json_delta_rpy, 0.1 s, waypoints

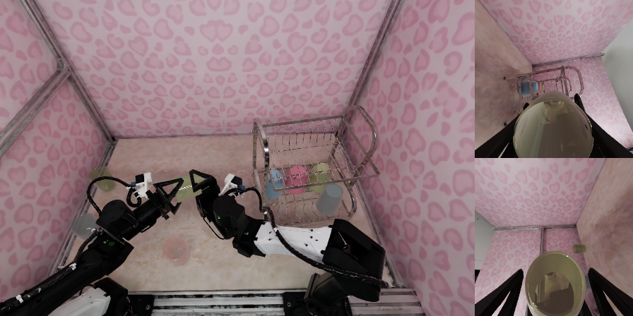R 284 56 267, 81 59 -3, -4 -1 -100, 93. L 267 98 269, 68 -73 5, -15 -7 99, 76. Camera -132 -77 875, 64 1 -76, -1 -100 -2

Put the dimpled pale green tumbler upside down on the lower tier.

{"right": {"position": {"x": 0.5, "y": 3.4, "z": 1.3}, "rotation": {"roll": 1.3, "pitch": -0.8, "yaw": 0.8}, "grip": 1.00}, "left": {"position": {"x": 0.1, "y": 0.0, "z": -0.1}, "rotation": {"roll": 0.0, "pitch": 0.1, "yaw": 0.1}, "grip": 0.38}}
